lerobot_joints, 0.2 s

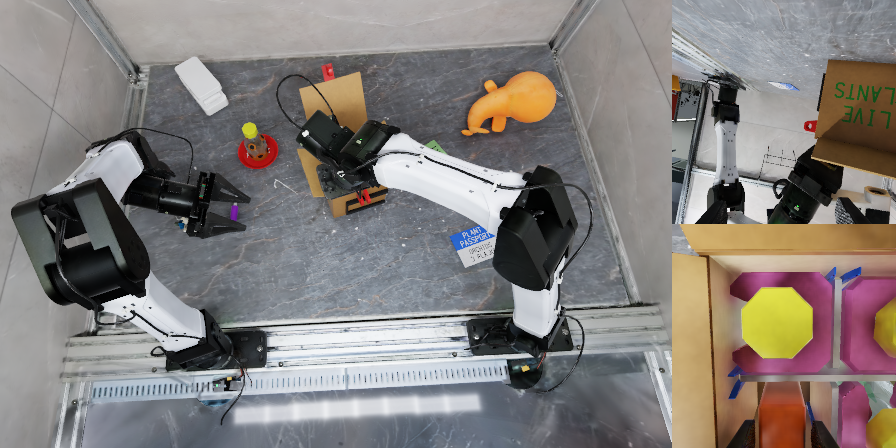R joints 51 118 99 -54 11 33, 322 35 110, 32 9 -94, 27 -96 0, 33. L joints 16 106 67 -91 55 -56, 247 234 147, -12 -90 -43, 98 -4 -19, 57. Camera -21 53 804, 34 0 -94, -5 -100 -2
{"right_j1.pos": 50.6, "right_j2.pos": 118.4, "right_j3.pos": 98.6, "right_j4.pos": -53.7, "right_j5.pos": 10.7, "right_j6.pos": 32.6, "right_grip.pos": 35, "left_j1.pos": 16.3, "left_j2.pos": 106.4, "left_j3.pos": 67.1, "left_j4.pos": -91.2, "left_j5.pos": 55.3, "left_j6.pos": -55.9, "left_grip.pos": 61}

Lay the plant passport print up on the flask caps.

{"right_j1.pos": 50.7, "right_j2.pos": 118.5, "right_j3.pos": 100.4, "right_j4.pos": -56.1, "right_j5.pos": 11.0, "right_j6.pos": 32.6, "right_grip.pos": 41, "left_j1.pos": 16.3, "left_j2.pos": 106.2, "left_j3.pos": 66.9, "left_j4.pos": -92.9, "left_j5.pos": 55.3, "left_j6.pos": -56.1, "left_grip.pos": 61}
